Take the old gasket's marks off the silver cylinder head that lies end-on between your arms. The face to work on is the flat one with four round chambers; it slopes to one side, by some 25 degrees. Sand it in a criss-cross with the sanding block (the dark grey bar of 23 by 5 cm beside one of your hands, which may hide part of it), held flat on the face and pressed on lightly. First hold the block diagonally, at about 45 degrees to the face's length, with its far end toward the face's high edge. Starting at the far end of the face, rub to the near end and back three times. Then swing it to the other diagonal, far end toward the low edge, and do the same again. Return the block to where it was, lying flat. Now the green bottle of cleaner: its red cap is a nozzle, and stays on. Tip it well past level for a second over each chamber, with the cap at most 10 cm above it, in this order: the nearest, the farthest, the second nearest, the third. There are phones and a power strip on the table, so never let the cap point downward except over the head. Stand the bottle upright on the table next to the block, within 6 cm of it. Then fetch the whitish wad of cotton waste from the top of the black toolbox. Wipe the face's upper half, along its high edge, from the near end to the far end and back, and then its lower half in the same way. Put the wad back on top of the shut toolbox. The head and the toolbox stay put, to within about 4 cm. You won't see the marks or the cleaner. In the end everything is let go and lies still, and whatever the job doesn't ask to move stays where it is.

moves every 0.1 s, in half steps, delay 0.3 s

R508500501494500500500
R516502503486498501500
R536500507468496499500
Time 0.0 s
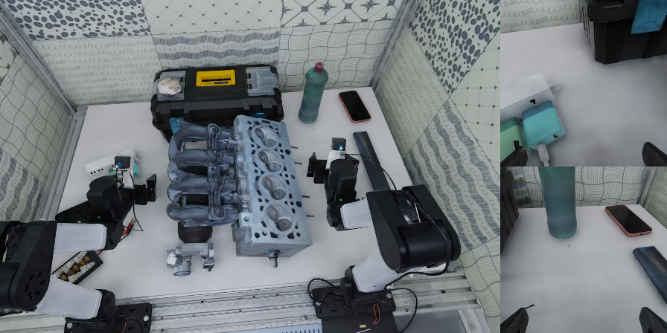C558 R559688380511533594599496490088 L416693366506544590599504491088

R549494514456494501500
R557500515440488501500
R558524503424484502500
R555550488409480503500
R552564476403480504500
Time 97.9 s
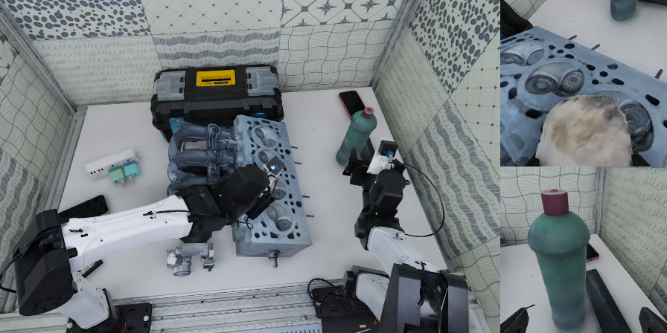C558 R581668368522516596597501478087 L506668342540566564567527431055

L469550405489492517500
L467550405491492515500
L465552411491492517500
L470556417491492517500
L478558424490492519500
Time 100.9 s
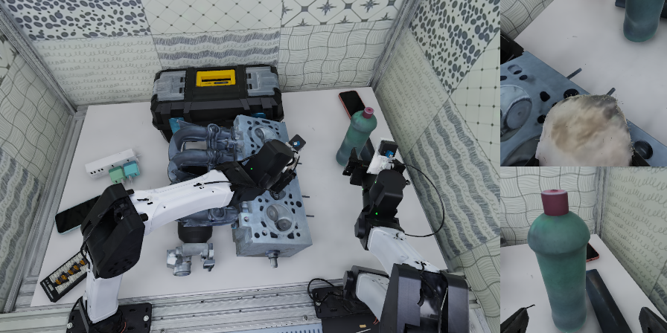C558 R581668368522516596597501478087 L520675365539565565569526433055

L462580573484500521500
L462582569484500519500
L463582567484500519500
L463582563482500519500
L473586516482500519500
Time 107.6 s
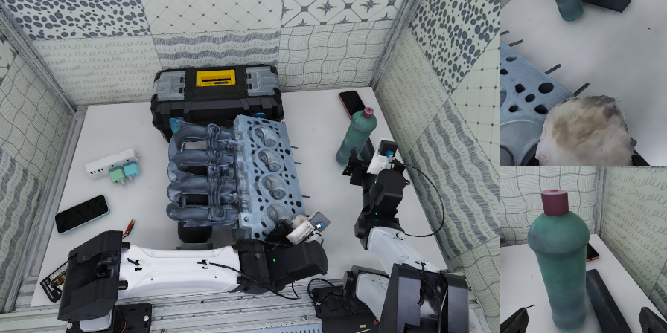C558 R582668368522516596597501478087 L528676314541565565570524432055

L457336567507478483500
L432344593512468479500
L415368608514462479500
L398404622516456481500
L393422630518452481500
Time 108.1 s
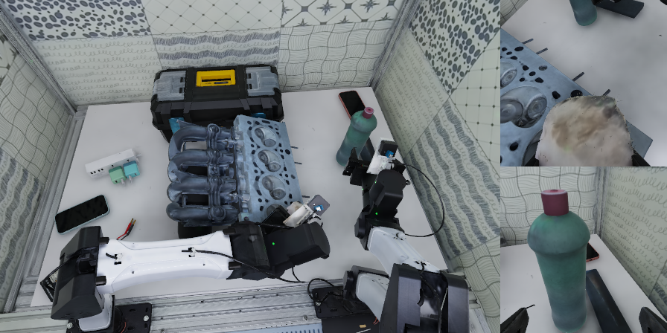C558 R582668368522516596597501478087 L523662320535566566572526436055

L393426632520450479500
L393430630520450479500
L393436630522450478500
L395438632524450478500
L397438634526450476500
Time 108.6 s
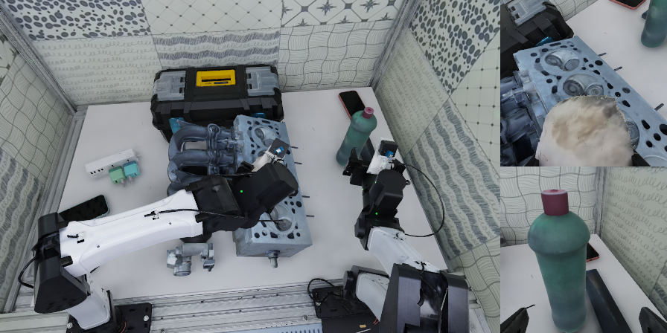C558 R582668368522516596597501478087 L504650343519562576588524458055

L399440634528452476500
L403446637528454474500
L407456641528454476500
L408472643528454480500
L410480643525454482500
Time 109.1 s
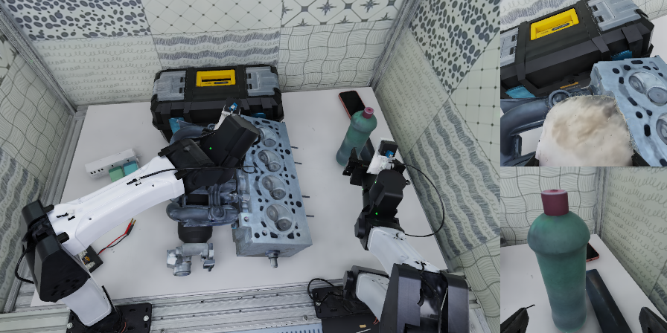C558 R582668368522516596597501478087 L481647368498557582597521488055

L407482641527456482500
L405476641527456482500
L403476637529456482500
L403478635529456484500
L415500616525464486500
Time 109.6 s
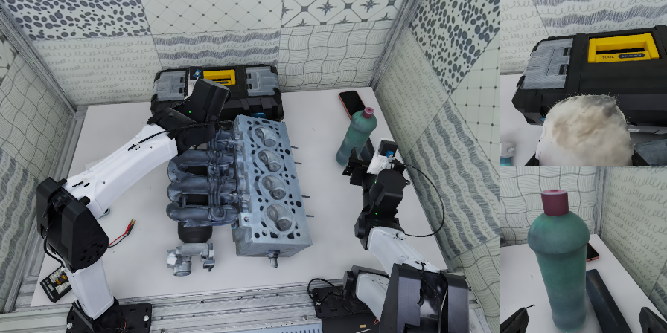C558 R582668368522516596597501478087 L461649394478553582597514517055

L426520598521472490500
L444538574517482493500
L463542561518490495500
L482528547519494493500
L495520534519498493500
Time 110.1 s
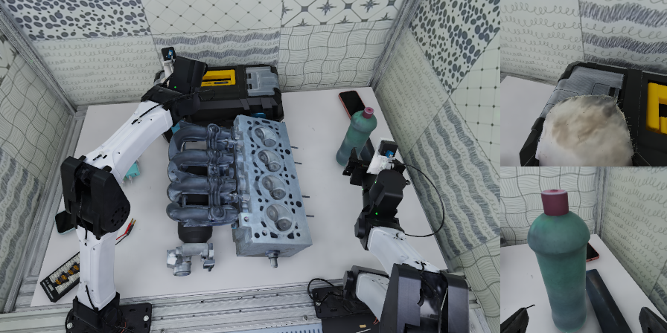C558 R582668368522516596597501478087 L443654416462550578592508539055

L500506528516498495500
L500498522516498497500
L498496520512498497500
L499496518512498499500
L499496518512498499500
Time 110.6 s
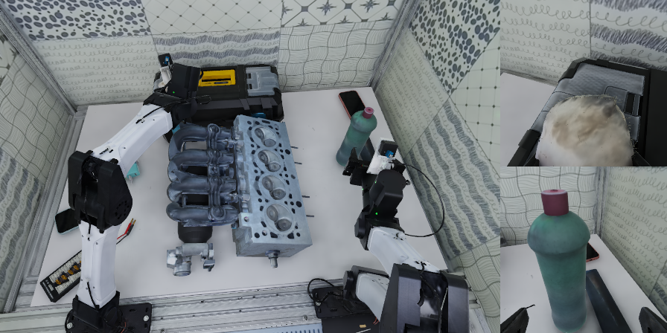C558 R582668368522516596597501478087 L440661420461548578591505542055

L499496518512498499500
L497496516510498499500
L497496512508498499500
L496496506
L496496504
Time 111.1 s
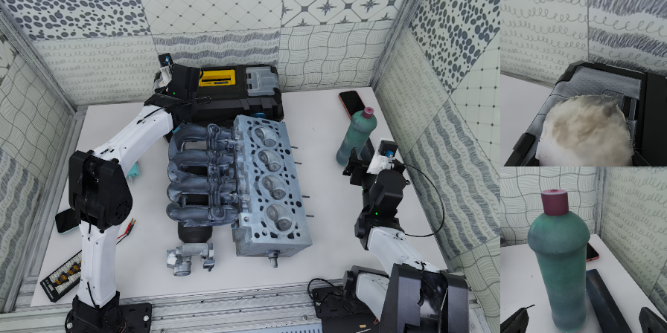C558 R582668368522516596597501478087 L440661421462546580591503542055

L498496500
L498494500
L498496498
hold
hold
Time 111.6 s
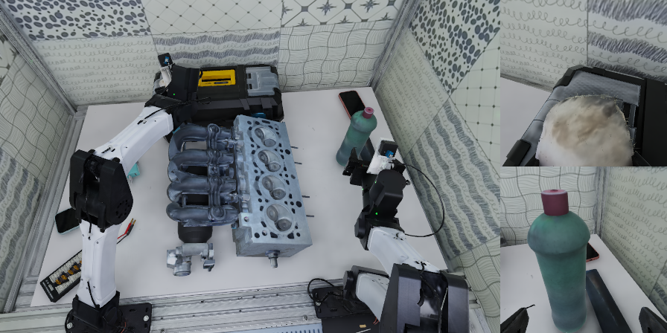C558 R582668368522516596597501478087 L440661423462544581591501542055

L500498498500500500533
L500498498498500500533
L500498498498500500520
hold
L504494494
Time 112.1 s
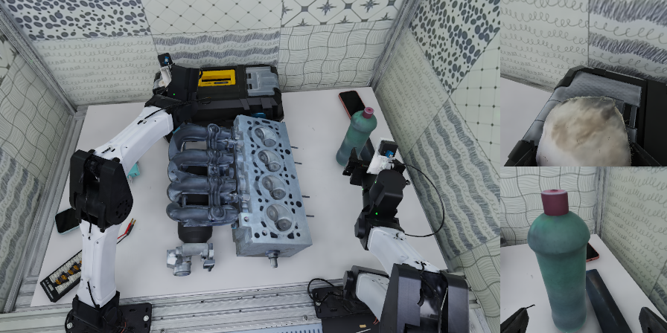C558 R582668368522516596597501478087 L439660423461544581590501543076

L507486489
L517466467
L526444448
L530422428
L539400415
L530402426506500498500
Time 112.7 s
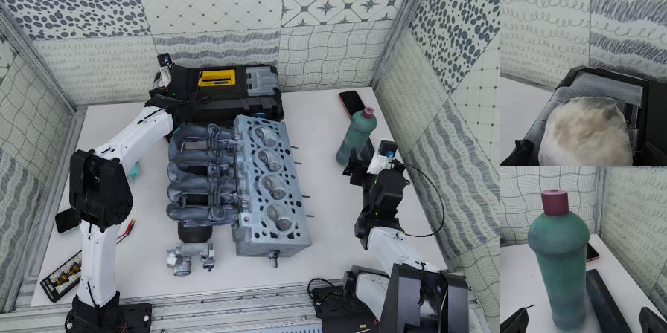C558 R582668368522516596597501478087 L439660422460545580590502544086

L515418441506498496500
L501450464504496498500
L494476477
L495482484
L497480488
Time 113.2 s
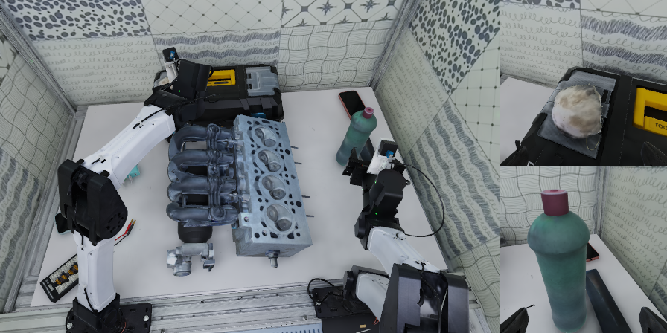C558 R582668368522516596597501478087 L447648411462544581591503541086

L497478488
L499478490
L499478490
L497478492
L496480494
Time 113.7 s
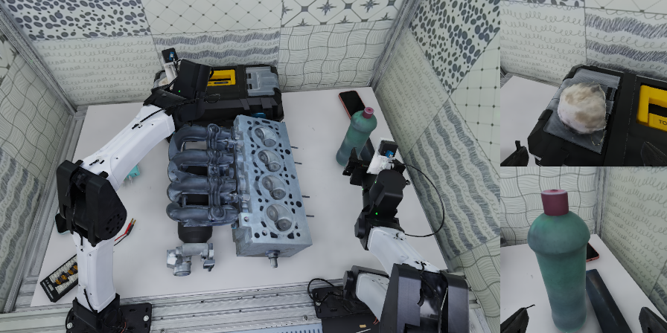C558 R582668368522516596597501478087 L447648410460545580591504542086

L498490496
hold
L502508500
L502508502
L502506502
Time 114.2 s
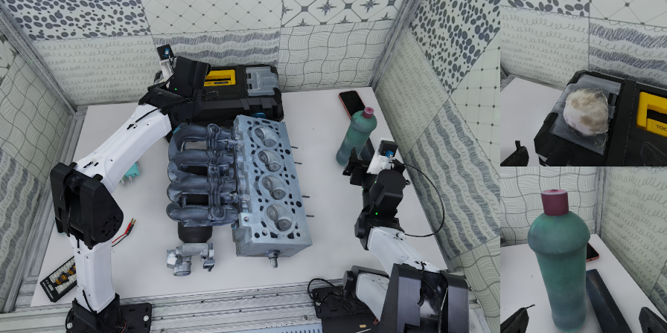C558 R582668368522516596597501478087 L446644409460544581590502543086

L502506502
L502506502
L502504502
L502504502
L502504502
L502504502
L502504502
L502504502
L502504502
L502504502
L502504502
L502504502
L502504502
L502504502
L502504502
L502504502
L502504502
L502504502
L502504502
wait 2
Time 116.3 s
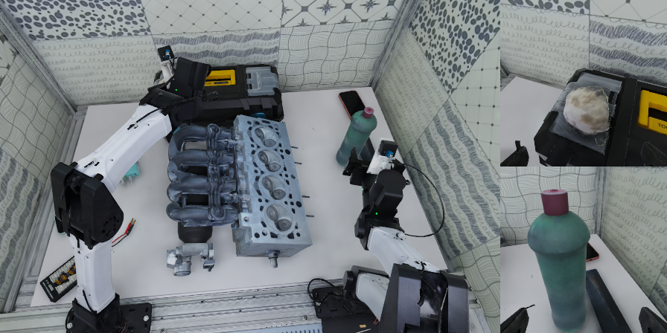C558 R582668368522516596597501478087 L446645409460544580590502543086

done
